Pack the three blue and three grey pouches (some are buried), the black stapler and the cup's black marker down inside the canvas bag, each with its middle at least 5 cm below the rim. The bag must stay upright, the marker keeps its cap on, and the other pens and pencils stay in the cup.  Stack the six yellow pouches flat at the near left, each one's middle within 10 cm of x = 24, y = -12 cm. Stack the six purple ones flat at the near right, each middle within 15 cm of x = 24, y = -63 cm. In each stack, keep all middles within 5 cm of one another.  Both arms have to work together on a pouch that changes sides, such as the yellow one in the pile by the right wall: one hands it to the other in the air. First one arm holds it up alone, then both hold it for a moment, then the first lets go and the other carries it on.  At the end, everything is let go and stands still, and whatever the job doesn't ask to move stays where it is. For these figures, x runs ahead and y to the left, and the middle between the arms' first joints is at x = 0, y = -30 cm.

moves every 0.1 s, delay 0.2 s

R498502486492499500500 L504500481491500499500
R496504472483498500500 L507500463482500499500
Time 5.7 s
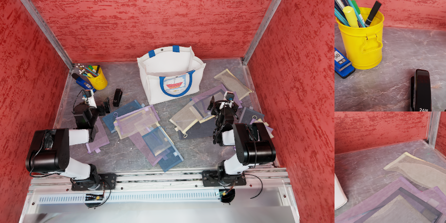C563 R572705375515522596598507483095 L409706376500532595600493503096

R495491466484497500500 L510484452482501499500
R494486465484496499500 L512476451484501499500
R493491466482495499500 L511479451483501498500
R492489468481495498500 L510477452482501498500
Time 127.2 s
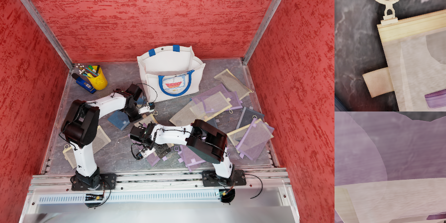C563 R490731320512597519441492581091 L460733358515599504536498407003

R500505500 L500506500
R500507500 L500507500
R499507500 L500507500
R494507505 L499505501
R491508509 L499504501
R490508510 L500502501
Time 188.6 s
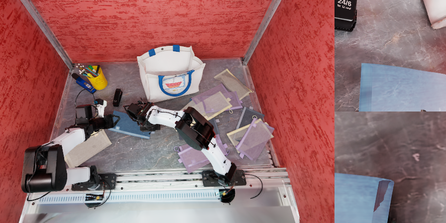C563 R478733346502598519600498503002 L433718352551567555584449484050

R503504497 L512470497483506492483
R505504497498500497500 L511471500485505498467
R506504497498500497500 L509475503486504501475
R507504497499500497500 L507482503491502501491
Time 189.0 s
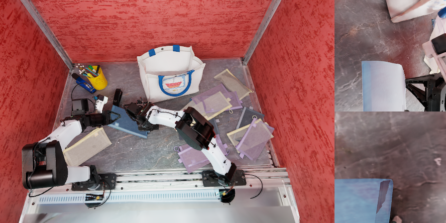C563 R475733346496598519600503503002 L439708352569560541570431483017

R506504497499500497500 L503490503497500504500
R505503498 L502492502500499503500
R504503498 L501490503502500503500
R504503499 L500489505503499502499
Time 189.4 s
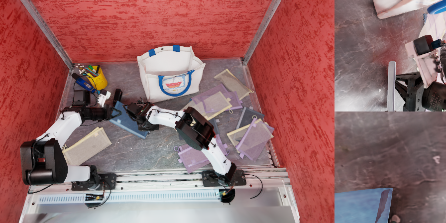C563 R475734346497598519600503503002 L443702352571562533569429486002

R503503499 L499489505502499501499
R503503499 L498490505
R503503500 L498490505
R503503499 L498490505
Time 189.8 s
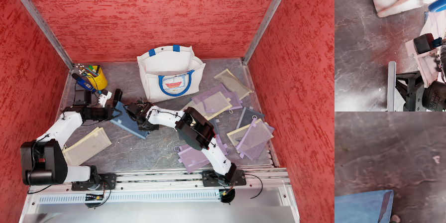C563 R475734346497598519600503503002 L443702352570563533570430486002

R503503499 L498490505
R503503499 L499490505
R503503499 L499492504503499501499
R503503499 L499493504503500500499
R503503499 L499496503
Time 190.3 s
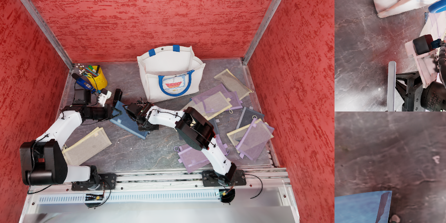C563 R475734346497598519600502503002 L443701352570564533570430487002

R503502499 L499499502
R503502499
R503502500
R503502499
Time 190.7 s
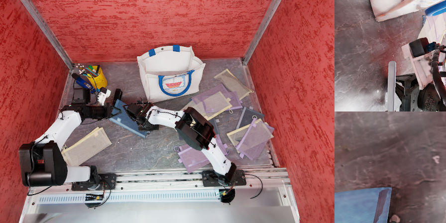C563 R475734346497598519600502503002 L443699353570563534570430486002

R509496497499500498500 L496496497498500500499
R515490495498500497500 L492491494496501500499
R522478492498500497500 L491477493497502501499
R527466491497499496500 L490466494498502503499
R522449495500497499500 L490466486504508510499
R513435503503495505500 L487470477509512516499
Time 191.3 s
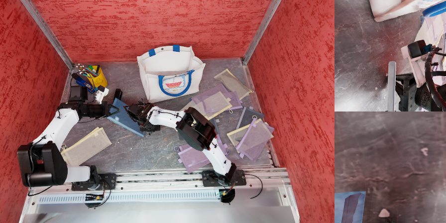C563 R481733342502599516600497504002 L441693353570564533570430486002

R527436512508488510540 L493463473516518519499
R545445516512481512540 L500455475520521521499
R564458516511481510540 L511443482526524518499
R564463520512482511540 L520439485528525516499
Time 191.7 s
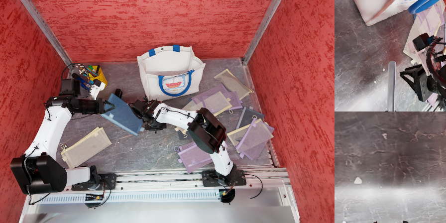C563 R493720342501598518599497511042 L440677349566566535575444465002

R558466524513484512540 L525439487529525513499
R558468525513485513521 L526439490529524511499
R557469528513486512506 L528439492531523509499
R557470531513486512500 L529439495531523509499
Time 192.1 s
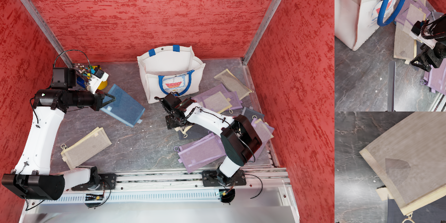C563 R518716344497598521598499520088 L448656346569562538567466434002

R554470536512486511500 L531444501532522509499
R553471539511485510500 L533447508532521509499
R550471545510483510500 L534455517533519510499
R548470552510482510500 L537457525535517510499
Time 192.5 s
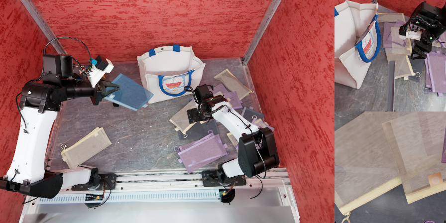C563 R545712352490596524597505522091 L461630343577549540545502411002

R547472558510479509500 L541470541536515512499
R547475557509477508500 L544480554537513514499
R550475557510475506500 L545499566533509515499
R553474558512475505500 L545515572530506516499
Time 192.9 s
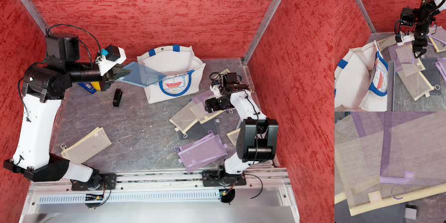C563 R563710366482595524595510529091 L473616349582542539526533409002

R534475542512483504500 L541529568525504516499
R514477526511490503500 L538534564522503516499
R497479511508494503500 L533535555518502514499
R491479511508495503500 L530534549516502512499
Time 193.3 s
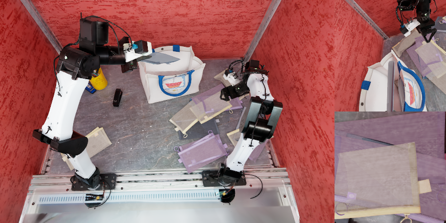C563 R582708381477594525590510542091 L488621367581543540510557418002

R494478512509497503500 L524531538512501510499
R495478514509497503500 L519526530509500508499
R495478513509497503500 L511527528502496505499
R495478513509498503500 L505530528496493503499
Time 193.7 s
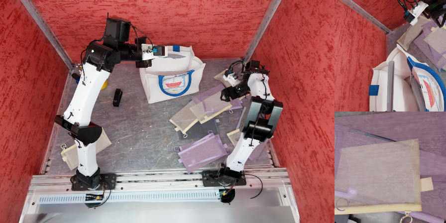C563 R581708380476594523589512544091 L497631379578547540499566425002

R496481512508498502500 L500540533491490502499
R497485508506499501500 L497551539486488502499
R499488506505499500500 L495560542484487503499
R500490504504500500500 L492565545483486503499
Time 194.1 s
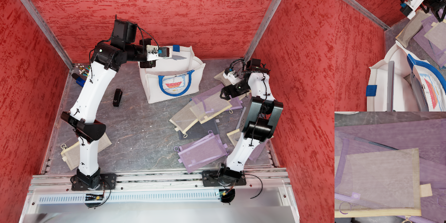C563 R580706382473593527588512546091 L499637383577550540499564423002

R500492503503500499500 L491565542483485503499
R501495502 L492563538483485502499
R501498501 L492561536484486502499
L491561534484486502499
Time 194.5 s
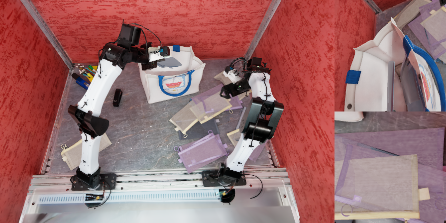C563 R580703384473591530588511547091 L497655394571559538507549413002

L489559532485487502499
R501502500 L487554529486487502499
L486545524489489502499
R501502499 L487538521491490502499
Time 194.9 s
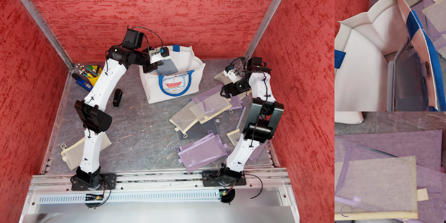C563 R580703384473591531588510547091 L495667400568564536514537408002

R501502499 L491529516494493502499
R501502499 L494525513496495502499
R501502499 L496522510497496503517
R501502499 L497519510498496503517
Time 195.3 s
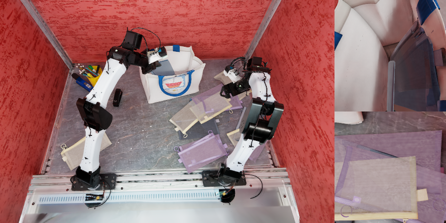C563 R580703384473591531588510547091 L492673403566567536520530407002

R501502499 L497519509498496503513
R501502499 L497519510498496503500
L497517508498497502500
L497514506498497502500
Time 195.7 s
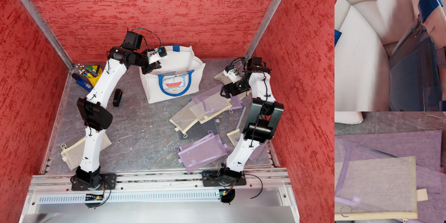C563 R580703384473591531588510547091 L492674404565567536520530407017

L498506504500498501500
L499500504
L495479497506499498500
L491457491510499496500
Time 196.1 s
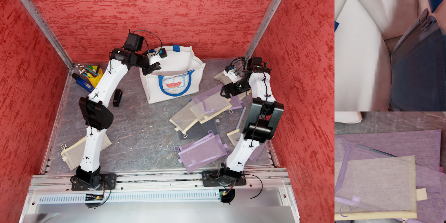C563 R580703384473591531588510547091 L491678406563569537522529407017

L486441477512500495500
L485417467516500493500
L484409458518501492500
L485413455518502491500
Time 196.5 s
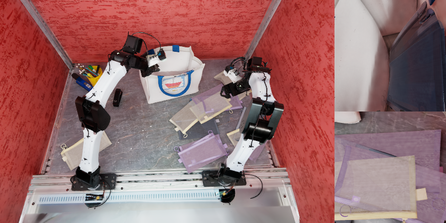C563 R580703384473591531588510547091 L488675401562568539523531408017

L484428454516500492500
L482441454513499493500
L506477456498497497528
L529505458486495501528
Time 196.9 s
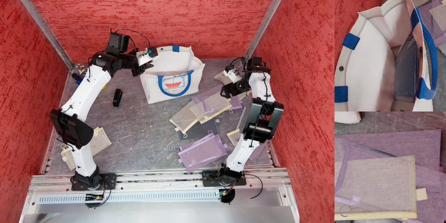C563 R580703384473591531588510547091 L482655388566558548526542413017

L550531458478494504515
L557546456473494507500
L551552462474491509500
L545551467476488510500
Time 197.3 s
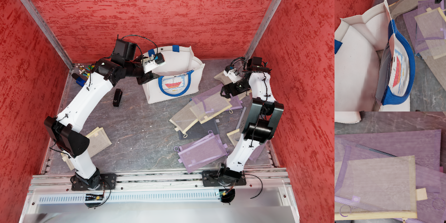C563 R580703384473591530588510547091 L493658377564564542527532409045

L541552470479486511500
L540553472481485511500
L539556476483485511500
L538559479485484511500
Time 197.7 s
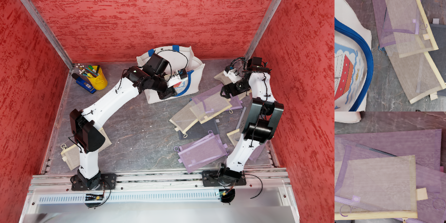C563 R580703384473591530588510547091 L511678366553580528532512406045

L539560481488486509500
L541559481491489508500
L527535486495493505500
L514511493498495502500
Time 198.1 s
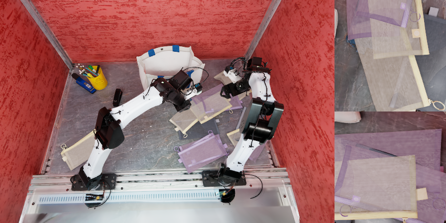C563 R580703384473591530588510547091 L525700359540589520543501410045

L502492498500497499500
L499483502502498498500
L499484502
L499485501
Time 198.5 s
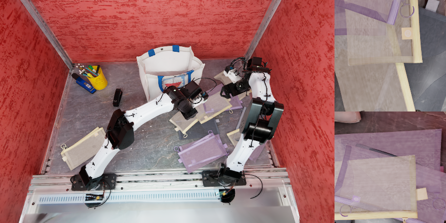C563 R580703384473592530588510547091 L531710356536592517546499411045

L499485501
L499487500
L499488499
L499488500
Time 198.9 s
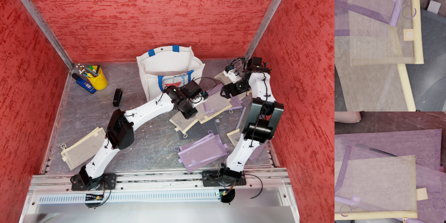C563 R580703384473592530588510547091 L531709356536591518547499412045

L500490499
L500493500
L500497500
hold
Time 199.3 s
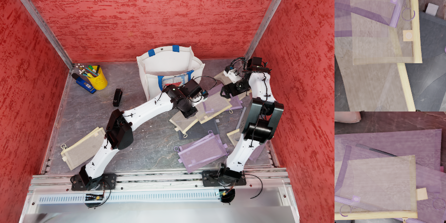C563 R580703384473592530588510547091 L531707356537591519547500412045

L500502500
L500502500
hold
L500502500
L500502500
L500502500
L500502500
L500502500
L500502500
L500502500
hold
R499521510503498500500 L505517507501498498500
R499542520506496499500 L510531514503497496500
R496560520505495499500 L509549517502496497500
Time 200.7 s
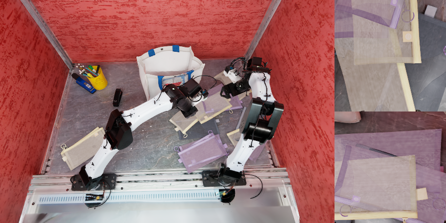C563 R580704384474591531588510547091 L531706356538590520547500412045

R493565519503494500500 L506558516500495499500
R493548515503496500500 L505558514499495500500
R494531513503497500500 L503562510498496502500
R496513509503498500500 L502557504497498503500
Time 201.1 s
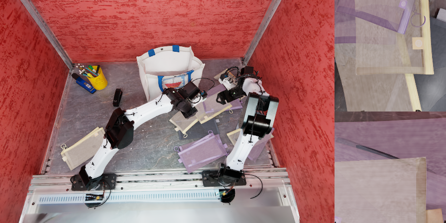C563 R579723385472592528586511549091 L532714360540589523549500413045

R497504506 L502549502498498503500
R498501503 L500541500498499503500
R498502501 L498538498497499503500
R498501501 L497535496497499503500
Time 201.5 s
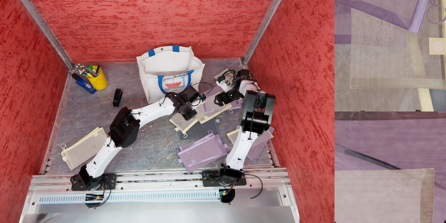C563 R578728387472592529586510551091 L533724362539589523550500414045

R498501501 L496533496497499503500
R498501500 L496531496497499504500
R498501500 L497528496497499503500
R498501500 L497527497497499503500
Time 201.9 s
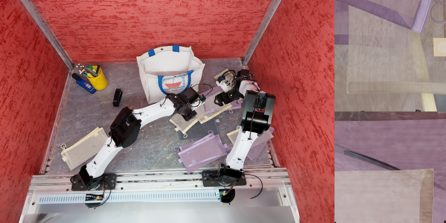C563 R578728388472592529586510551091 L533727363539589523551500414045

R498501500 L497527497497499503500
R498501500 L496525496497499504500
R498501500 L496517496497499503500
L498506498
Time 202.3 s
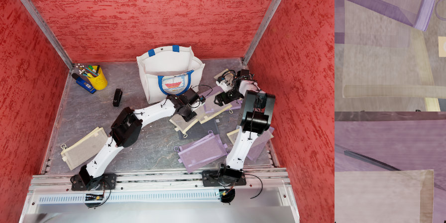C563 R578728388472592529585510551091 L533732362537590522551500414045

L498506498
L498506498
L498506497
L498505498
